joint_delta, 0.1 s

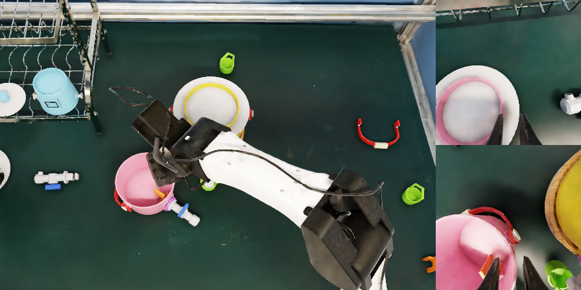R joints 50 119 94 -45 3 26, 319 53 86, 27 23 -94, 40 -91 -11, 27. L joints 34 91 34 1 31 35, 320 422 37, 68 -15 -72, -18 -98 3, 18. Camera -4 4 866, 43 -6 -90, -3 -100 5

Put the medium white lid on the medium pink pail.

R499500483517500501499 L491525507534482489499
